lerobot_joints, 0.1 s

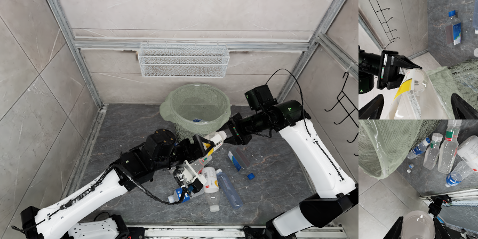R joints 24 90 106 -78 -31 78, 279 -89 323, 17 64 -75, -67 -48 -56, 39. L joints -53 65 68 -24 10 112, 202 -9 346, 41 -84 -36, 12 44 -89, 88. Camera -115 74 874, 65 -1 -76, 0 -100 1
{"right_j1.pos": 24.1, "right_j2.pos": 89.6, "right_j3.pos": 106.4, "right_j4.pos": -77.8, "right_j5.pos": -30.9, "right_j6.pos": 78.3, "right_grip.pos": 42, "left_j1.pos": -53.0, "left_j2.pos": 64.7, "left_j3.pos": 67.5, "left_j4.pos": -23.9, "left_j5.pos": 9.9, "left_j6.pos": 112.0, "left_grip.pos": 96}

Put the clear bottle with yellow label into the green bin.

{"right_j1.pos": 24.2, "right_j2.pos": 89.8, "right_j3.pos": 106.7, "right_j4.pos": -77.7, "right_j5.pos": -30.5, "right_j6.pos": 78.7, "right_grip.pos": 0, "left_j1.pos": -52.8, "left_j2.pos": 65.0, "left_j3.pos": 67.7, "left_j4.pos": -23.8, "left_j5.pos": 10.5, "left_j6.pos": 112.4, "left_grip.pos": 97}
